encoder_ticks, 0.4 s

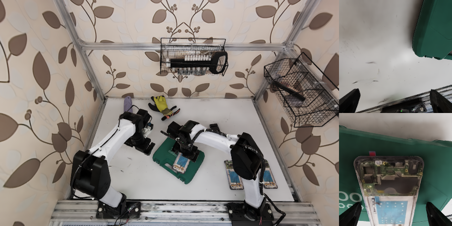R joints 49 117 93 -67 0 78, 245 -12 73, -2 -2 -100, -46 -89 2, 90. L joints -20 88 73 -75 -1 7, 251 217 139, 0 0 -100, -44 -90 0, 96. Camera -135 62 899, 63 1 -77, 1 -100 -1
2610,3384,3102,1287,2047,2934,90,1816,3054,2878,1192,2041,2122,96

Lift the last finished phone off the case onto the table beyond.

2611,3385,3096,1305,2046,2937,91,1816,3054,2878,1192,2041,2122,97
